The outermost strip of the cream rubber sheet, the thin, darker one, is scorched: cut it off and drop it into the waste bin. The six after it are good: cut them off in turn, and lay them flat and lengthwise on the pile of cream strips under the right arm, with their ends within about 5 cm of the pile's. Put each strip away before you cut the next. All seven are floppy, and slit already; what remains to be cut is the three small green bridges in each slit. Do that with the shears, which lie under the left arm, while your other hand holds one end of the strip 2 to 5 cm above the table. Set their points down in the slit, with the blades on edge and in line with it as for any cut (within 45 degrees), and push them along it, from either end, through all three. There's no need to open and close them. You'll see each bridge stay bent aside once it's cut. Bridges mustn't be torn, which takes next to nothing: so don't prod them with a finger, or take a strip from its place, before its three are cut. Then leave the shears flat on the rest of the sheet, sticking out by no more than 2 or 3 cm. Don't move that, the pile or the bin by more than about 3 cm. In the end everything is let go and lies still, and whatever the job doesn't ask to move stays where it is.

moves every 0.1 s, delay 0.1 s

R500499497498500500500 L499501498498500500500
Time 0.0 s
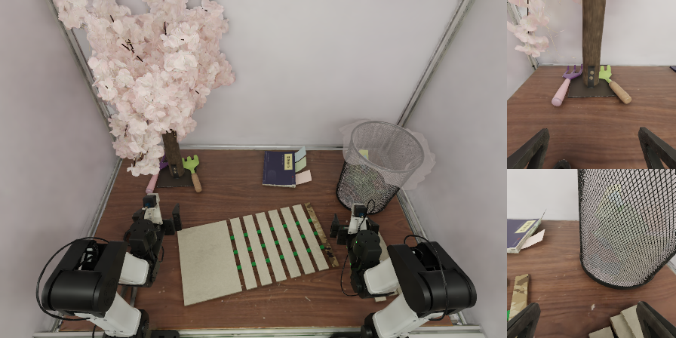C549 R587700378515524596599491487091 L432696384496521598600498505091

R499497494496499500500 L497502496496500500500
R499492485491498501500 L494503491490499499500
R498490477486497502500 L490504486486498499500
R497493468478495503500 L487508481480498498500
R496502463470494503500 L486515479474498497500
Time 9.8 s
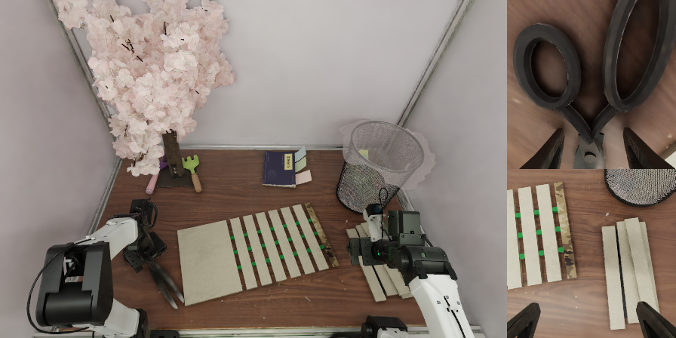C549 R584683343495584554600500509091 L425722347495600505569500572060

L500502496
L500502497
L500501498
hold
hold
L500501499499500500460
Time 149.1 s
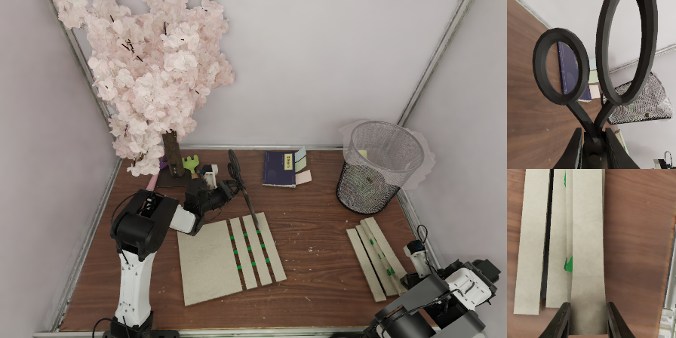C549 R620709330491587548598498522032 L496699410573517566539411479022

R494501500
R497500500
hold
hold
hold
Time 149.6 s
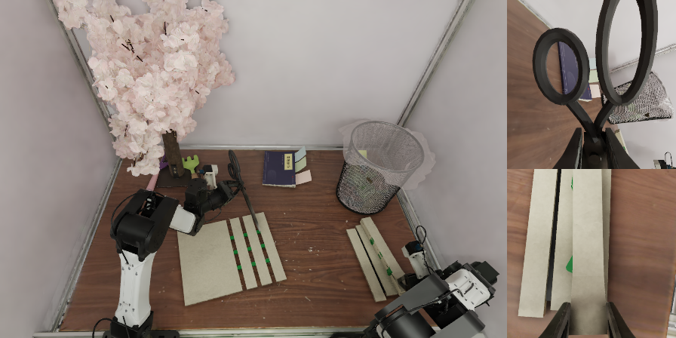C549 R619709330489587549597499523032 L496699410573517566539411479022

hold
R499500499499500500514
R499500499499500500507
R500500499499500500506
hold
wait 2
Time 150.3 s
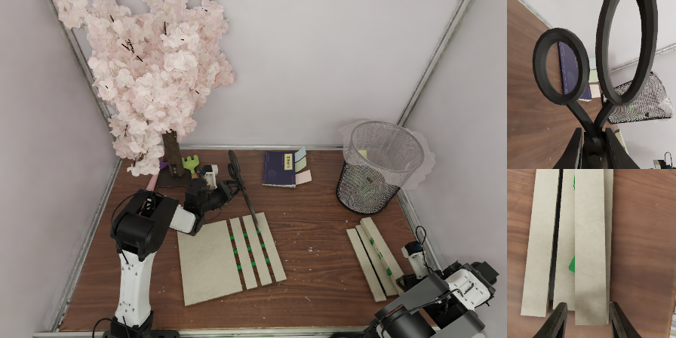C549 R619709330488587548597500523039 L496699410573517566539410479022

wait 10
R501499501
hold
R499494504
R498489507501500500500
R488482516503500500500
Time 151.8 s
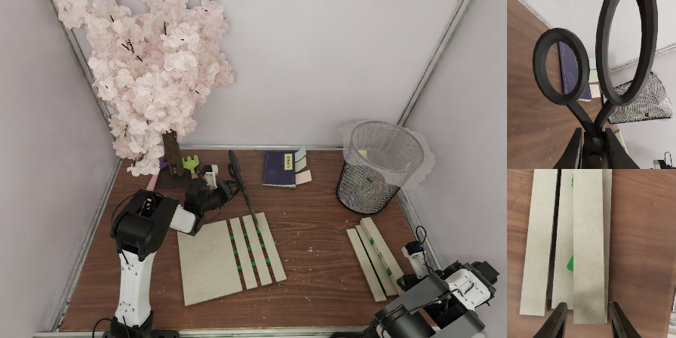C549 R619709330489587548597499523039 L496699410573517566539410479022

R477477522504501502500
R465480523505501504500
R462485522505503506500
R461490520505505507500
R458498516504505508500
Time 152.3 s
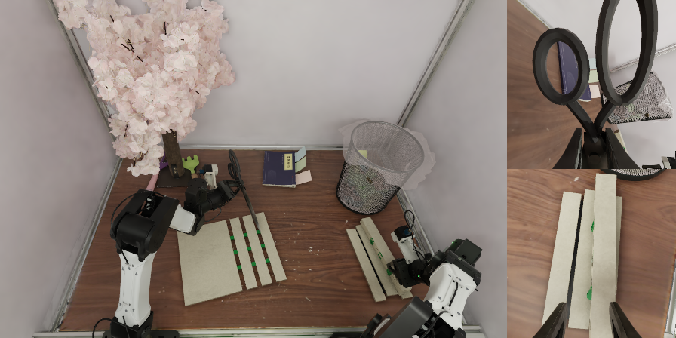C549 R608699340488583554596496528039 L496699410573517566539410479022

R457503513504506507500
R459504512504507506500
R475504509503508505500
R477504509504508505500
R474505509504508504500
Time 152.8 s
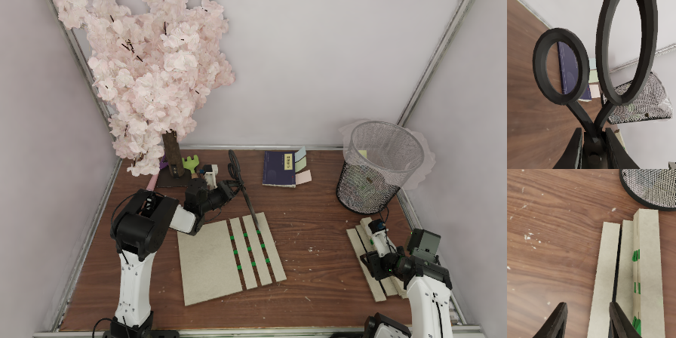C549 R592699344483579559596500528039 L496699410573517566539410479022

R466506508505505504500
R464504508506506504500
R467504510506509504500
R472504509506509503500
R473503509507510503500
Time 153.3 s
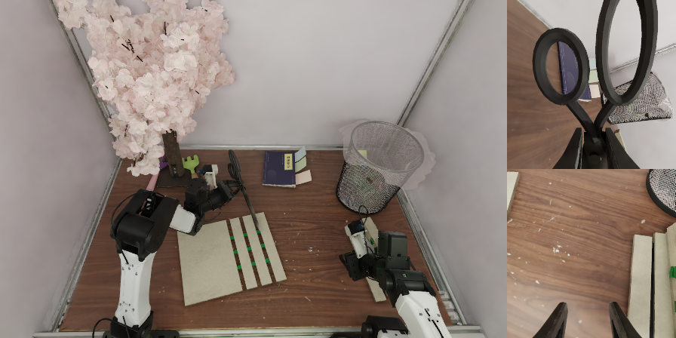C549 R573701345477576561594501534039 L496699410573517566539410479022

R473502509508511503500
R477501508507511503500
R474500507508511504500
R473500506508511504500
R473503504507510504500
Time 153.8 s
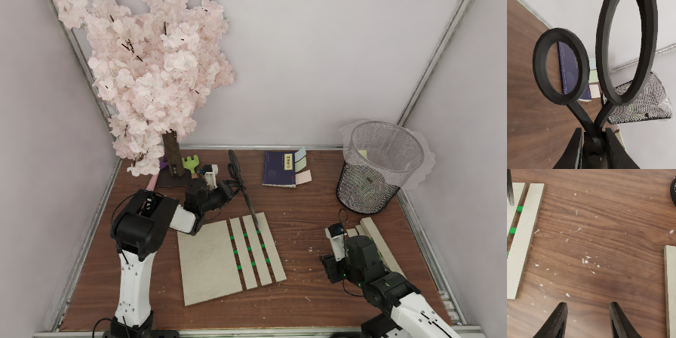C549 R559702344476572565594501533039 L496699410573517566539410479022

R471502504508510504500
R470500505509511505500
R466499504510510505500
R463498504510510506500
R462494506511510508500
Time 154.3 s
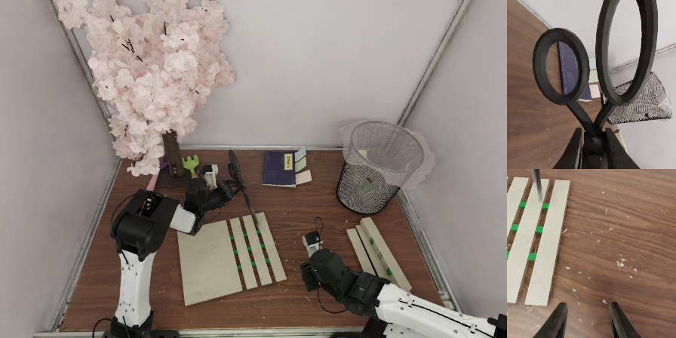C549 R546706340477572566594499534039 L496699410573517566539410479022

R459488508513510510500
R468484510512509511500
R473487509511509511500
R477491508510508511500
R477496505509507509500
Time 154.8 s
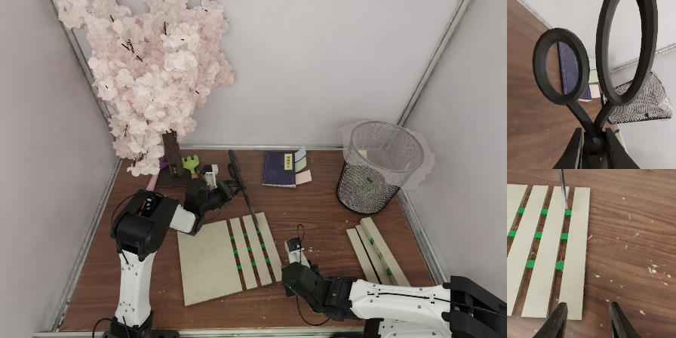C549 R533708339478566572595500530039 L496699410573517566539410479022

R479496504508505509500
R485492506507505509500
R490493507507505510500
R492496506506505509500
R494500503506504508500
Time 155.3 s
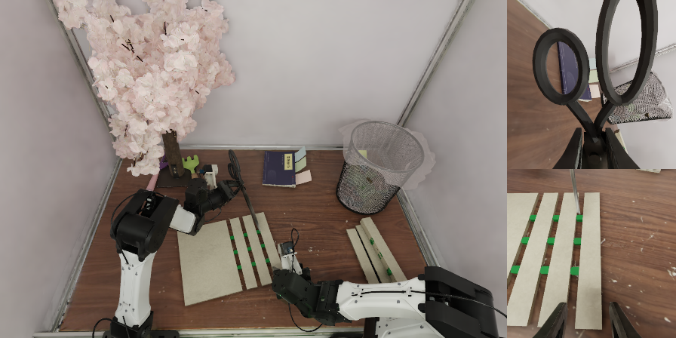C549 R527709339475562575596504528039 L496699410573517566539410479022

R497505501505504506500
R500506501505504506500
R501507501504504506500
R502504502504503505500
R502501502504503504500
